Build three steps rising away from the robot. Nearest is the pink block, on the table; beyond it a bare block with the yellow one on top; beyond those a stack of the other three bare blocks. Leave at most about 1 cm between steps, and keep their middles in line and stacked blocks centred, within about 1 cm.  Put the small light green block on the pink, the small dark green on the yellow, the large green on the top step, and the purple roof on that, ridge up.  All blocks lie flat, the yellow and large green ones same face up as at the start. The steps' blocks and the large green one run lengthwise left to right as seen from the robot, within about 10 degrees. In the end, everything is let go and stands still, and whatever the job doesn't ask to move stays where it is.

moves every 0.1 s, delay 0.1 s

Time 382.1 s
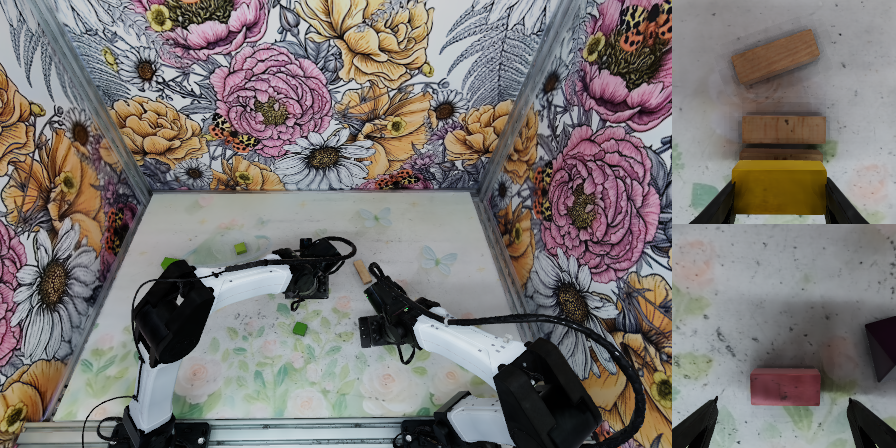C550 R532715344493594533599503513091 L485713374501591542600498502060

R500513500496500498493 L501509500
R499510502497499499500 L501510500499501501490
R498508504 L502508500
R497507505500499501500 L502506501
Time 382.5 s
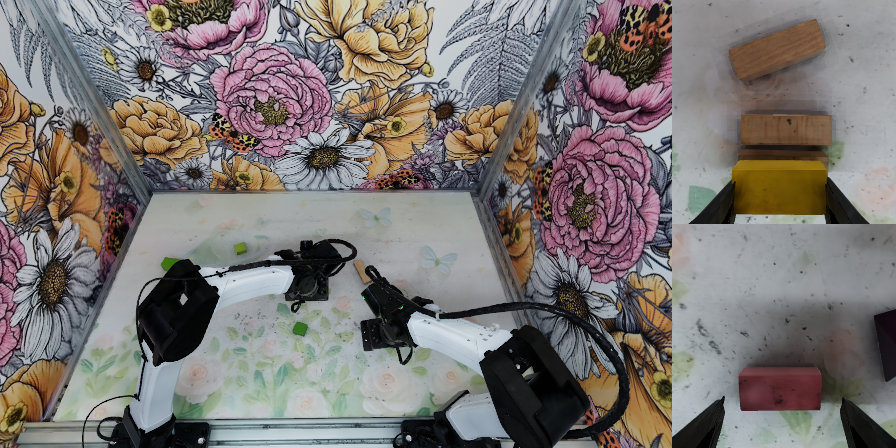C550 R533719342497596528599499512083 L484716373500591541600500502060

R496505505500499501500 L502505501
R496507503 L502505501500500499490
R497507502499499500500 L501507500
R497505503 L501507500
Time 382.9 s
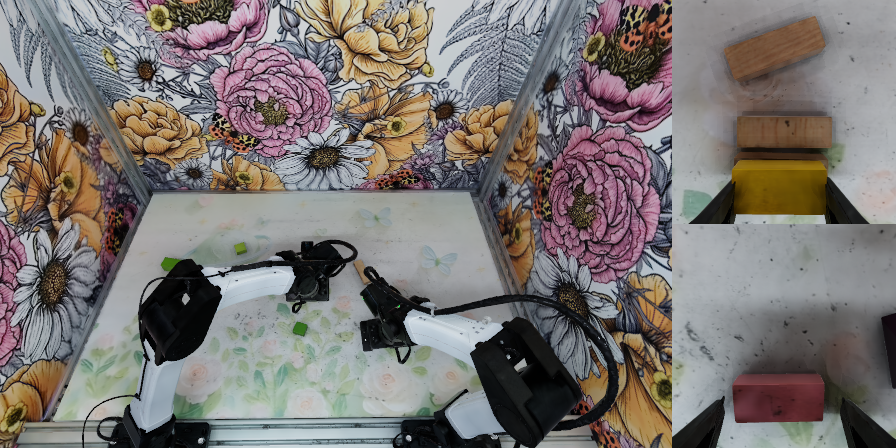C550 R533722343498596527599499512083 L485717373500591541600499502060

R497503502 L501505500
R496500503 L501503500
R496499503 L500502500
R497499503 L500502500
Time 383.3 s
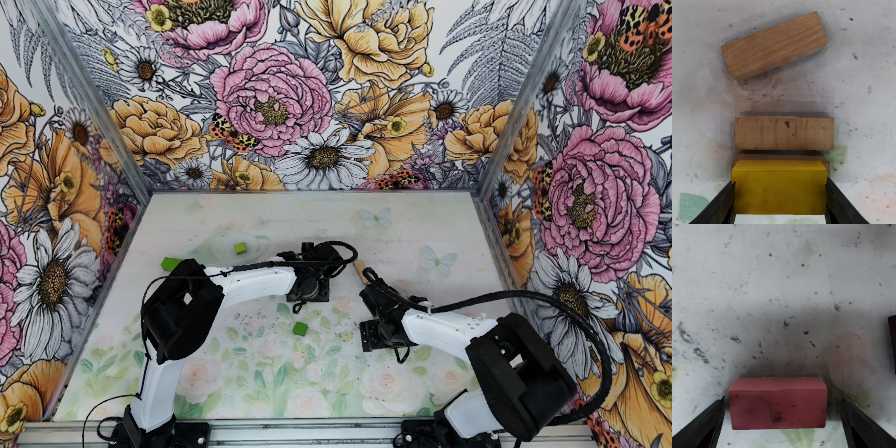C550 R533723343499597525599498512083 L485718374500591541600500502060

R497499503 L500502499
R497500502 L499502498
R497500502 L499503498
L498503497
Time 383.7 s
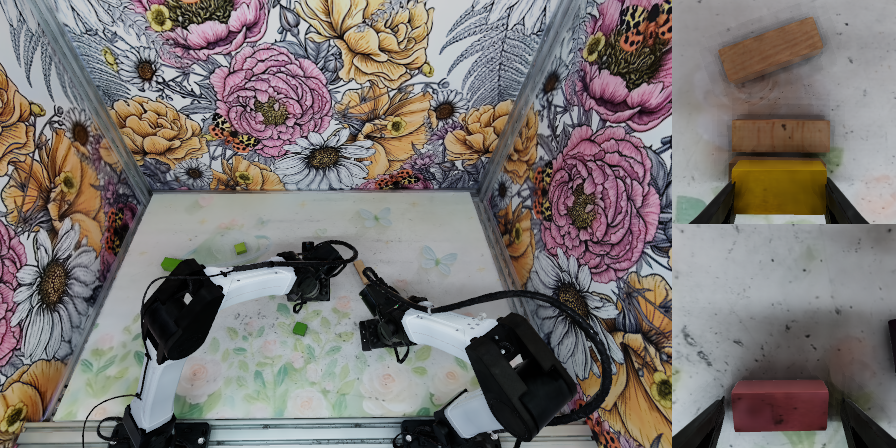C550 R533723343498596526599499512083 L486718374501591542600499502060

L498503497
L498502498
hold
hold
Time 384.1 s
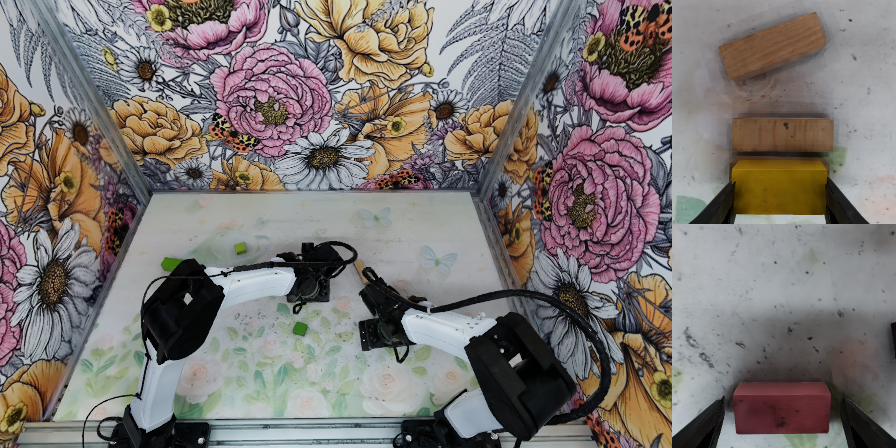C550 R532723344498596527599499513083 L485718374500591541600499502060

R500499500500500501460 L500500499499501501520
R500499500500500500460 L500500499499501501520
R500499500500500500460 L500500499499500501518
R500499500500500500460
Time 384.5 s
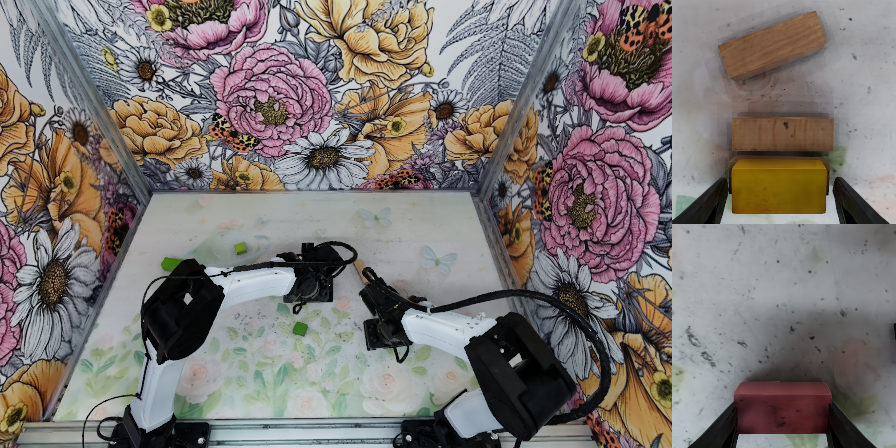C550 R532723343497596526599499513059 L485718374500591541600499502078

R500496500501500501460 L500492500500500500500
R500492500502500501460 L501484501502500498500
R500479500506500503490 L502474502504500497500
R500466500509500505490 L503464503505500495500
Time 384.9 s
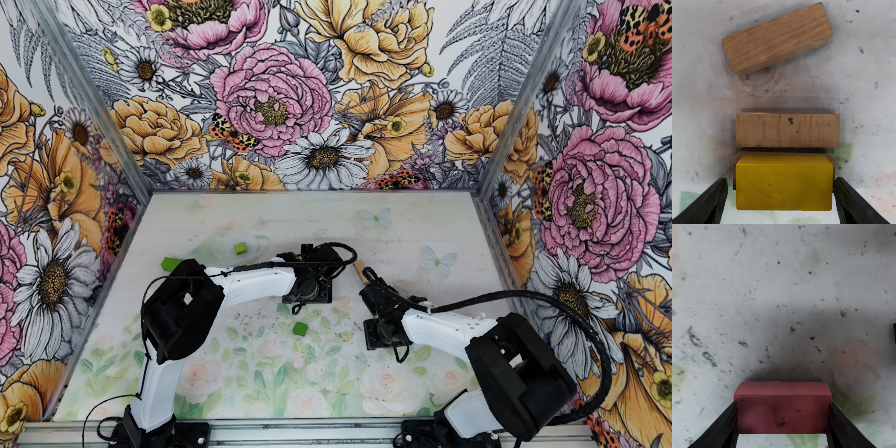C550 R532722344497596527599500513059 L484719373499592540600500502078

R496467502508501504490 L496460508505499495500
R492476503504501501490 L490460513505499495500
R485487506499502499490 L481465520505497496500
R480489509499503499490 L472470527504494497500
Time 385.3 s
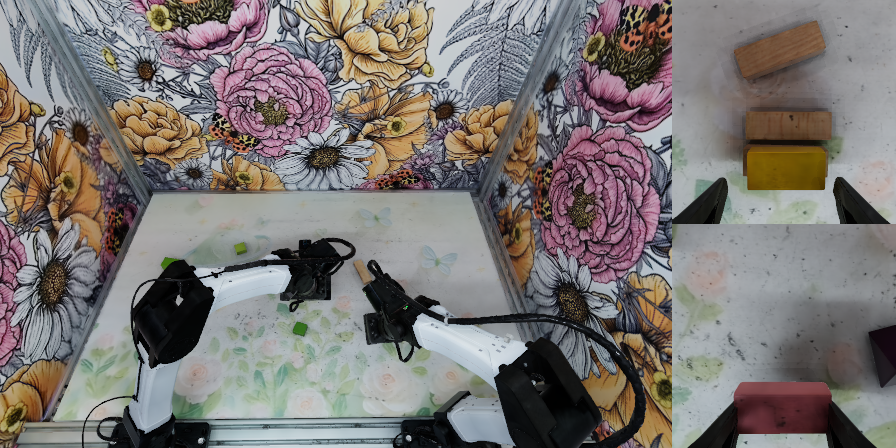C550 R530713345491593535599504514059 L483713373501591541600498502078

R476491511499505499490 L466474530504493498500
R474491512499506499490 L465475531504493498500
R473492513499506499490 L467475531504493498500
R474493514499507499490 L468474532505493497500
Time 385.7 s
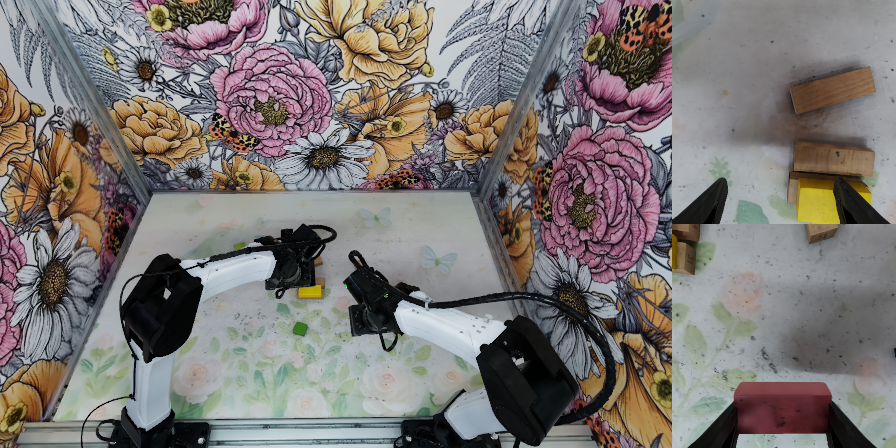C550 R521711349491594533599504514059 L472712381496592540599500511078

R474495514500507499490 L468475533505494497500
R474496513500506499490 L468478533505494498500
R474497513500506499490 L467480533505494498500
R473497513499506499490 L468483533504494498500
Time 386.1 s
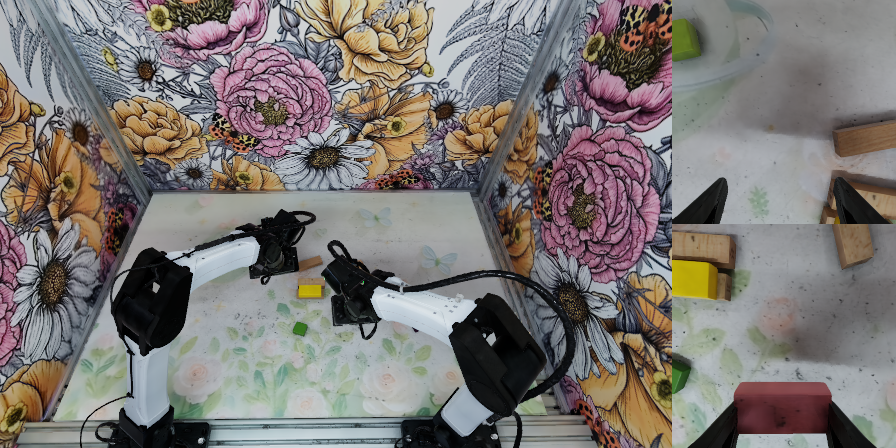C550 R511709354492594532599505511059 L460710389493591540598499520078

R473497514499507499490 L467489532503494499500
R473498514499506499490 L466494532503493499500
R474500513500506498490 L466500531502493500500
R475502512500506498490 L466503530501494500500
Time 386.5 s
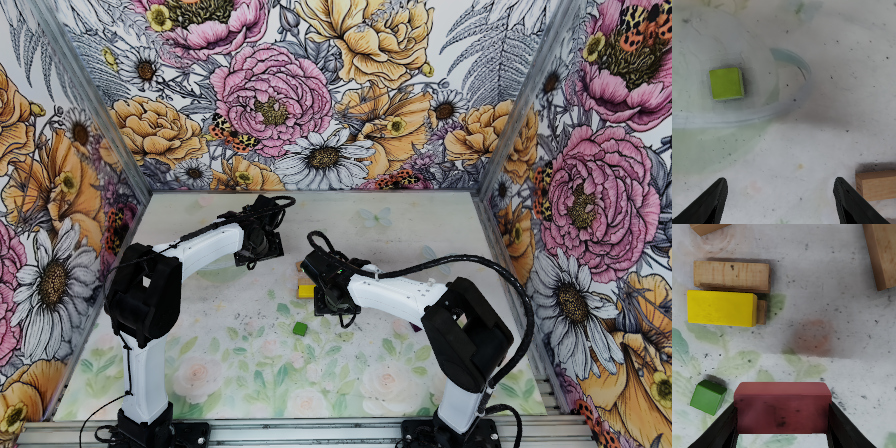C550 R500709359492595531599506508059 L449708398490591541596497529078

R484502507500505498490 L478500524502496500500
R486502506499505498490 L481499522502497500500
R488502506499505498490 L483499521503497500500
R485502508500505498490 L482500522503497500500
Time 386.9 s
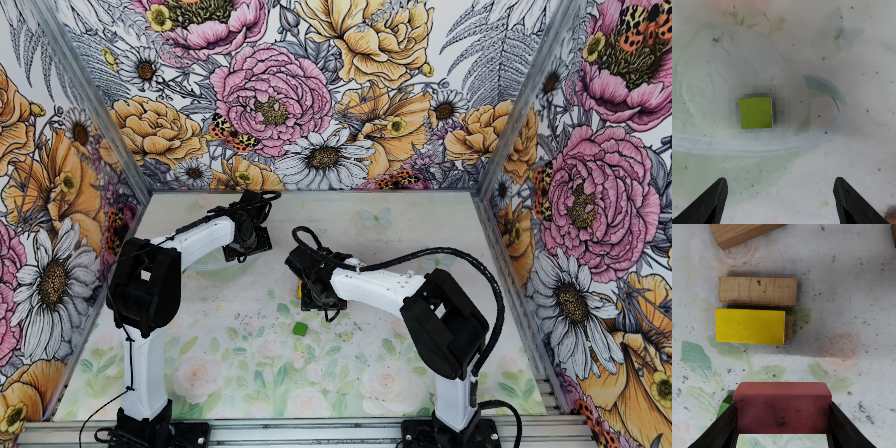C550 R493710362493595531600506506059 L440711403487591539594498534078

R491502504500504498490 L484499518503497500500
R494503502500504498490 L487499518503498500500
R496503502500504498490 L491498517504498499500
R494504503500503498490 L492498518504498499500
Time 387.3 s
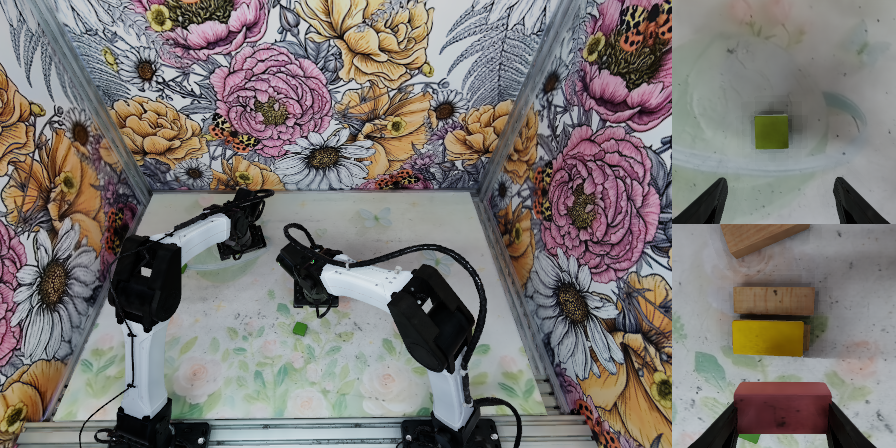C550 R489711364493595530600506504059 L436713406485591538593499538078

R494504503501503498490 L491498517504498499500
R495503502501503498490 L491498517504498500500
R495503502501503498490 L492497516504498500500
R495502503501503498490 L492497516504498500500
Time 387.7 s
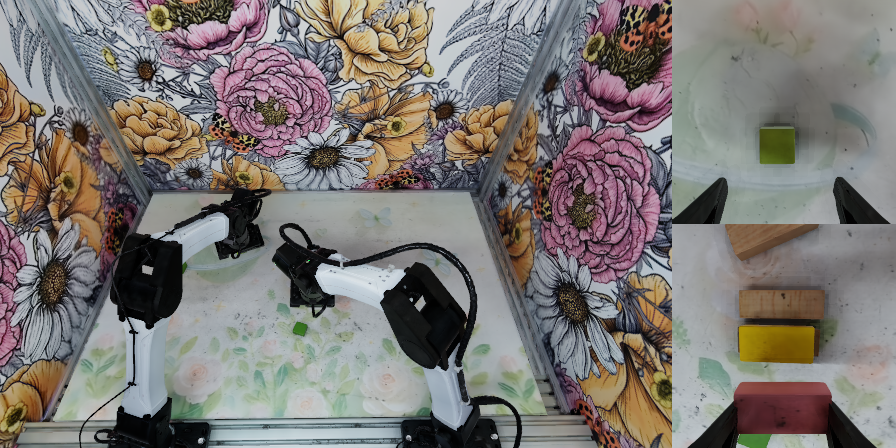C550 R487712365494595530600506503059 L433715408485591537592499540078

R495503503501503498490 L492497516504498500500
R498502502500502498490 L493495515504499500500
R500501500500502498490 L495494513504499500500
R501500500500502498490 L497493512504500500500
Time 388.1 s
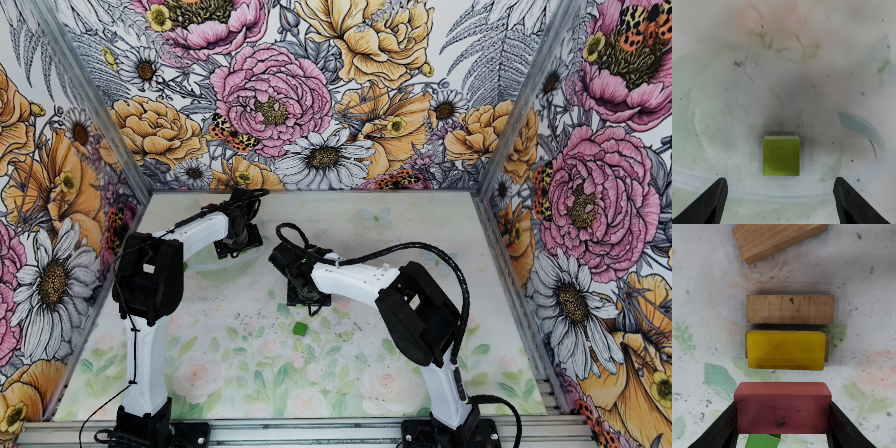C550 R485713366494595530600506503059 L432716409484592537591499541078

R501500500501502498490 L497492512504500500500
R501500500501502498490 L497493511504500500500
R501500500501502498490 L497493511504500500500
L497494509504500500500
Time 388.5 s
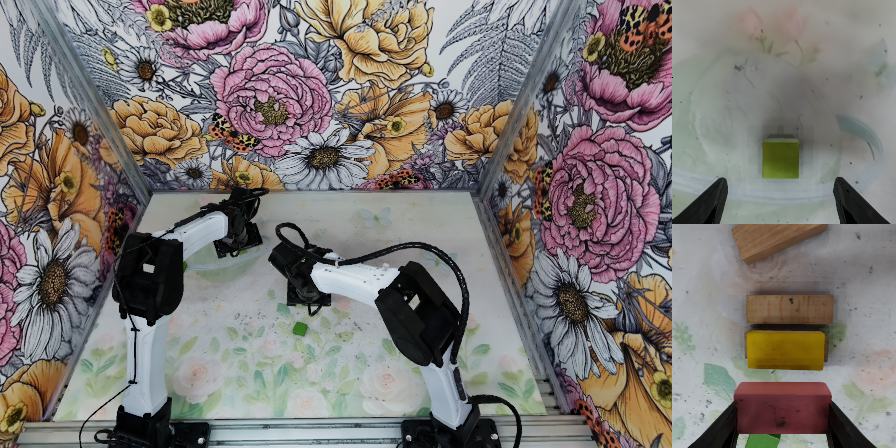C550 R485713366494595530600505502059 L432716410484591538591499541078

L498496506
L499498503
hold
hold
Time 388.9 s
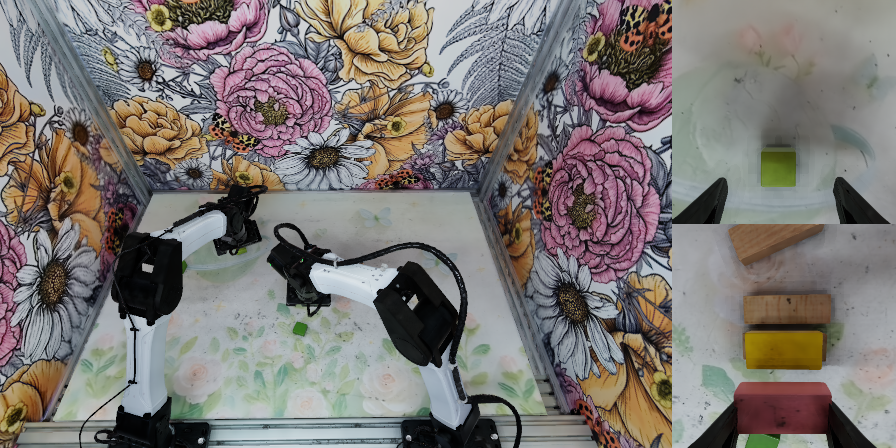C550 R486713366496595531600504501059 L431715412485590540591497541078

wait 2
R500508499499500499490
R500515499498500498490
R500518499497500498490
R499517500
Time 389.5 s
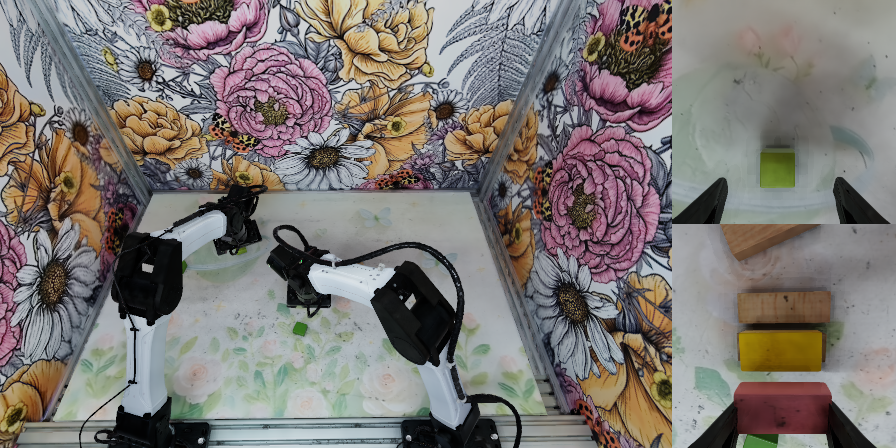C550 R486715365498596529600502501059 L431715412485590541591497541078

R498512501499500500490
R497509502
R497509502499500501490
R497509501
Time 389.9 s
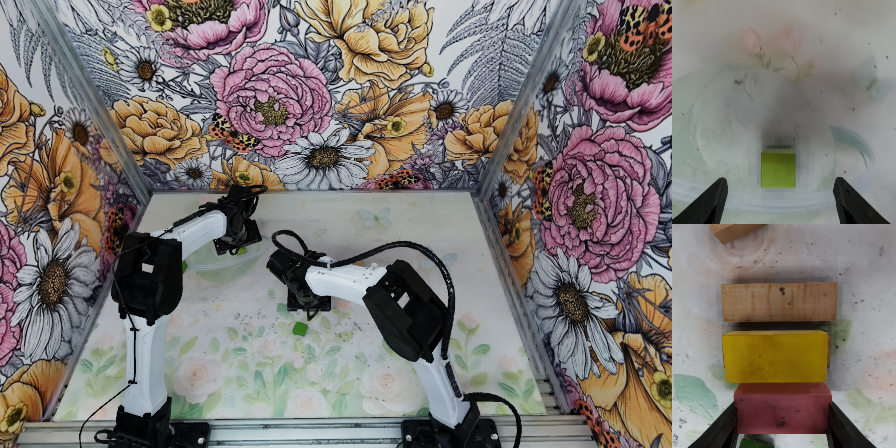C550 R486719365500596527600500501059 L431715412484590541591498541078

R498509501499500500490
R497509501
R497507502
R497504502
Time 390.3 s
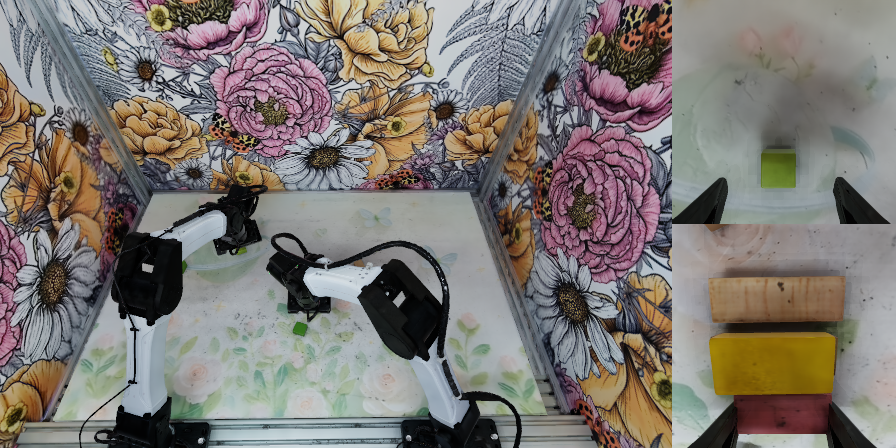C550 R486722365502597526600498501059 L431715412484590541591498541078

R497502501
R498501501
R498501501
hold
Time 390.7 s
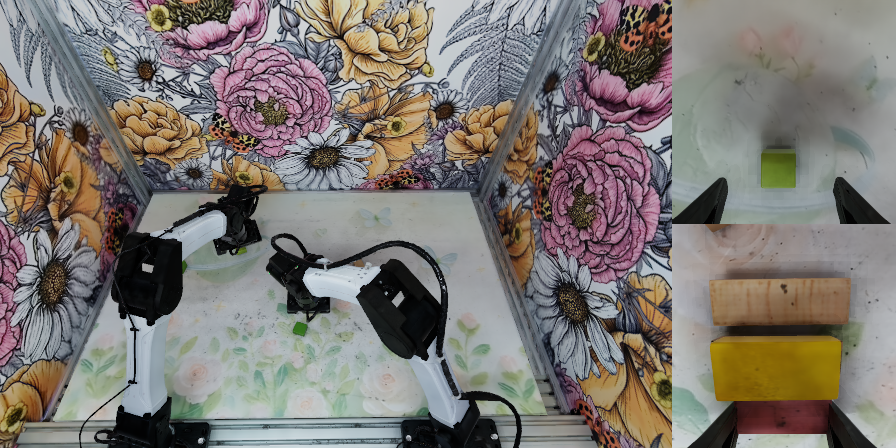C550 R486723365501596527600499501059 L431715412484590541591498541078

hold
hold
R501502498
R501502498
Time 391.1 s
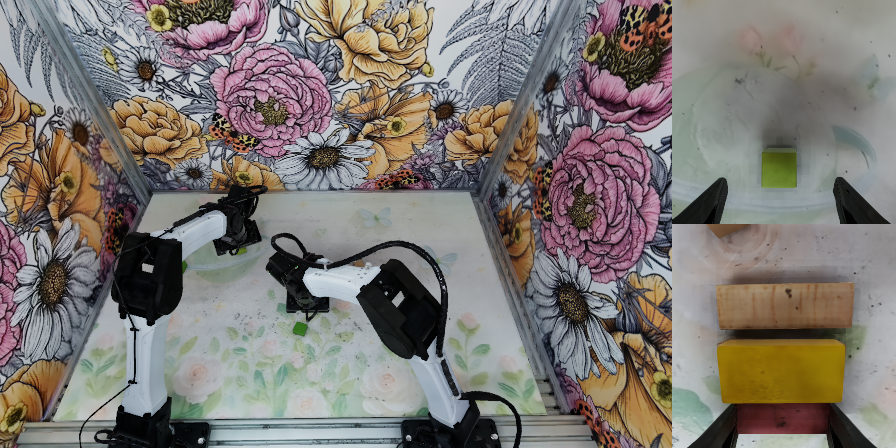C550 R485723366500596527600500501059 L431715412484590540591498541078

R502502498
R502502498
R502502498
R502501499
hold
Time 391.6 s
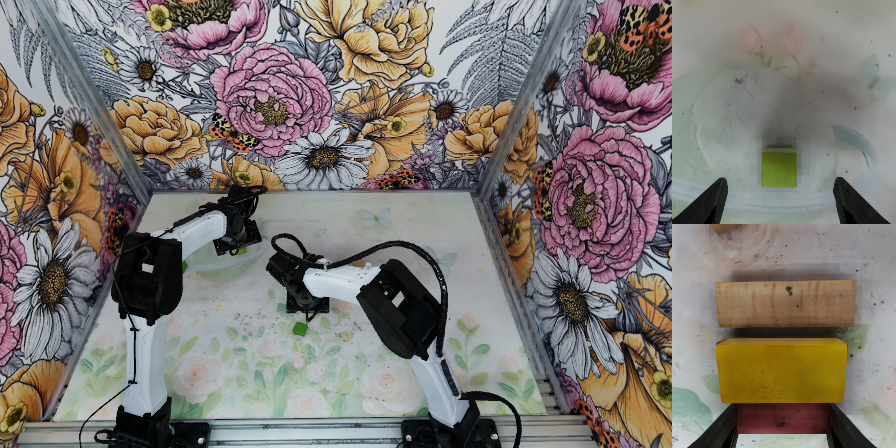C550 R485723366500596527600500501059 L431715412484590540591498541078

hold
R501500499499500499535
R501500499499500499535
R501500499499500499531
hold
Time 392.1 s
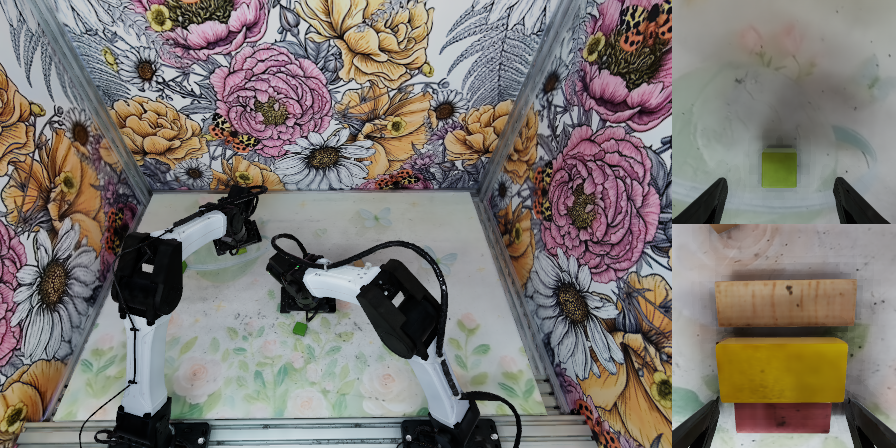C550 R485723365500596527600500501092 L431715412484590540591498541078

R501492500500500500500
R500485500501500502500
R499475501503500503500
R498464502505500505500
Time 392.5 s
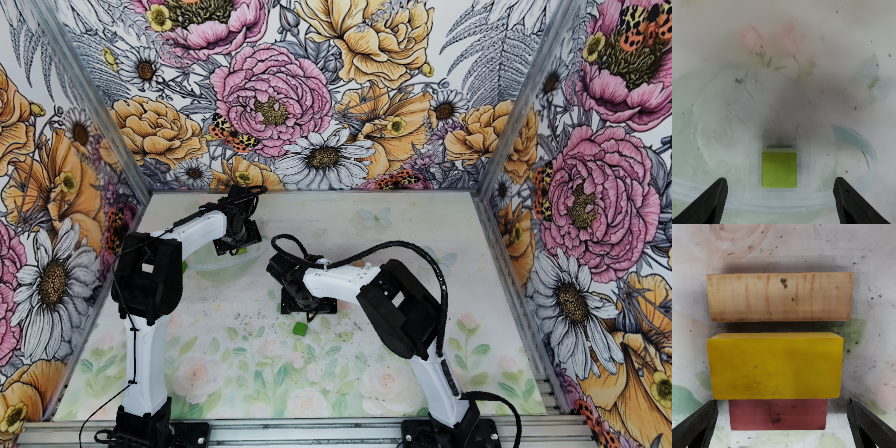C550 R486723365501597525600499501093 L431715412484590540591498541078

R497461510506498505500
R496462518506498505500
R495469528506494503500
R495474536507490502500
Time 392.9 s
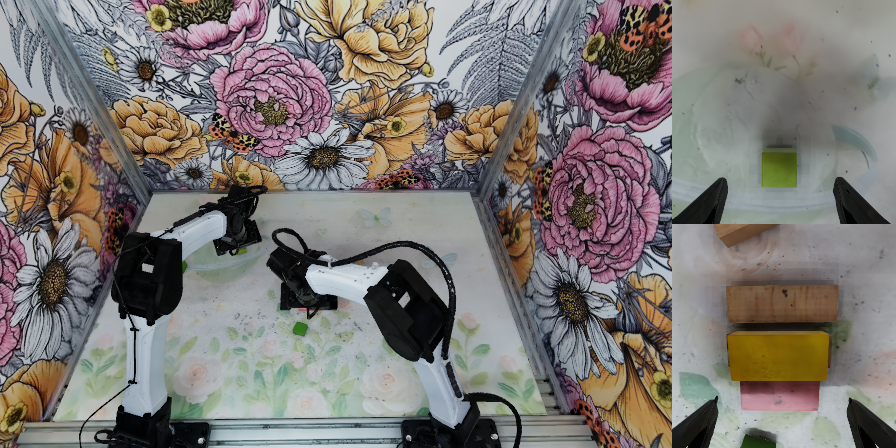C550 R486717366499596527600501501093 L431715412484590540591498541078

R495480541507486501500
R496489541507484500500
R495495542506483499500
R493495543507482500500
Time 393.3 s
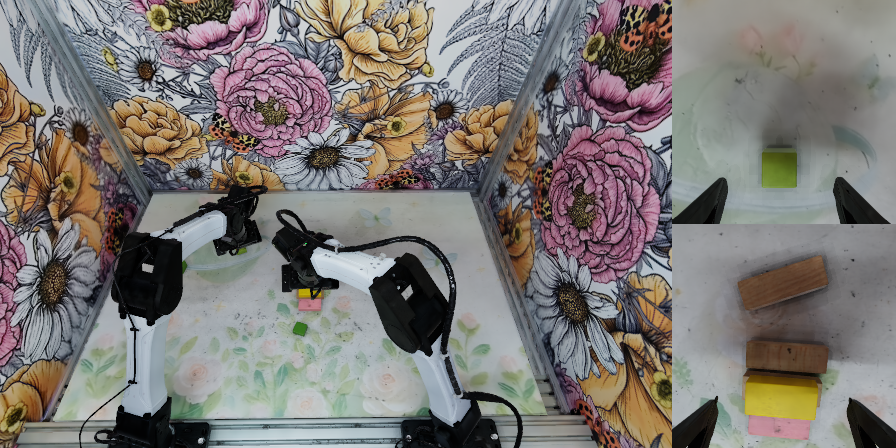C550 R486713378495595532599502510093 L431715412484590540591498541078

R490492533507486501500
R489492531507487502500
R489493529507487502500
R488494531507488503500
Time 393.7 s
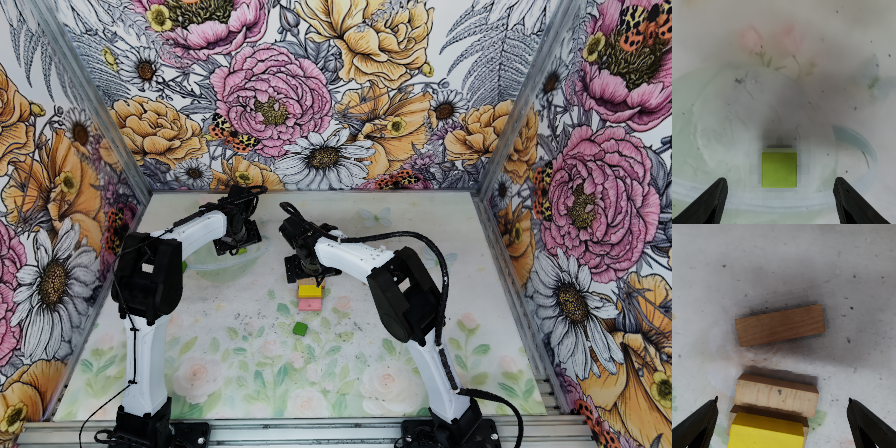C550 R486714386493594533598500521093 L431715412484590540591498541078

R491494525507491503500
R492494523507492503500
R491493521507492503500
R490495521506493503500
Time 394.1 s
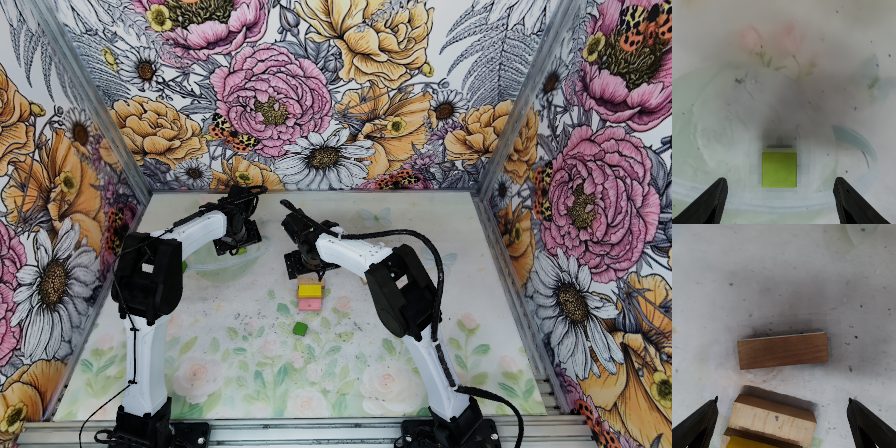C550 R486715391490593535596500529093 L431715412484590540591498541078

R491495521506494503500
R491494521506494503500
R491493520506494504500
R490493520507494504500
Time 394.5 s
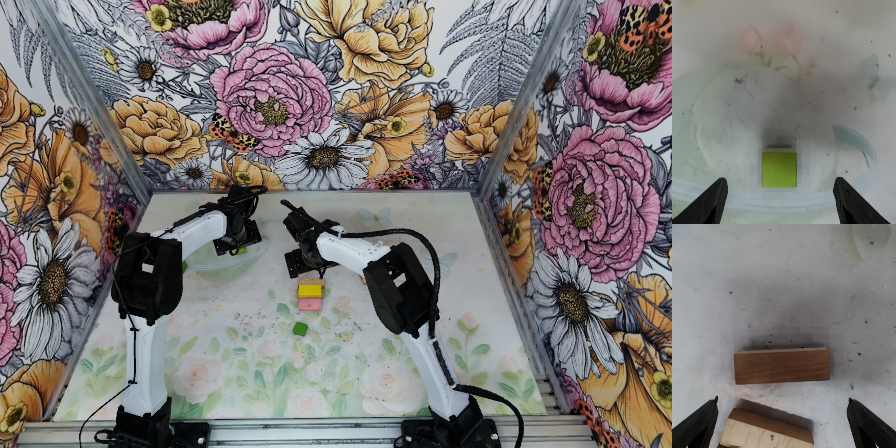C550 R485717394489593535594499533093 L431715412484590540591498541078

R491493518506495504500
R491492515506496503500
R491490514506497503500
R492489513506498503500
